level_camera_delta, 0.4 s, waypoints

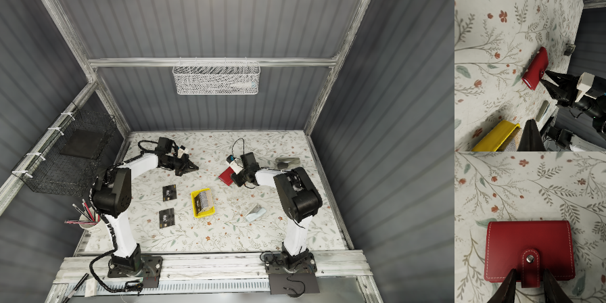R 34 851 522, -45 78 44, 70 -1 71, 26. L -159 782 526, 81 58 14, 56 -82 13, 0. Camera 886, 0 78 63, 100 1 0

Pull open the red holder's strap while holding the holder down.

R500509500498500500499 L499499499500500500500
